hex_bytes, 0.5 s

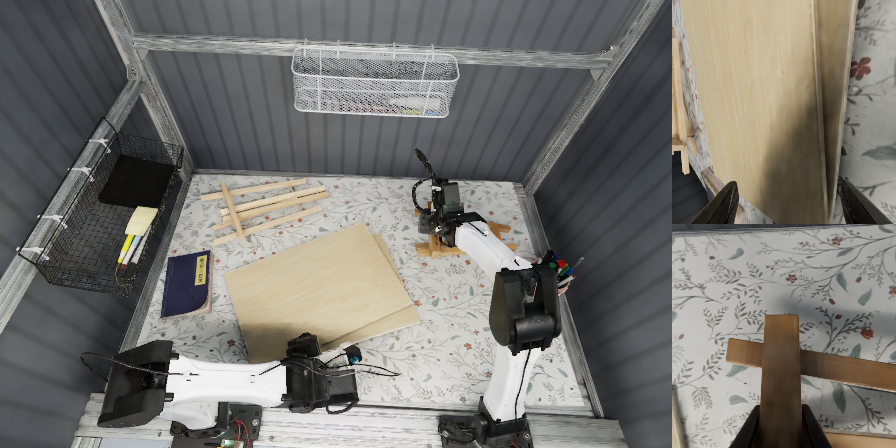R 279 856 599, 5 80 60, 100 1 -9, 22. L -58 864 241, -1 75 67, 24 65 -72, 60. Camera 953, 0 82 57, 100 -1 0

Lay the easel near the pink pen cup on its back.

6448129E87C78017D4FFF800800800800800800582
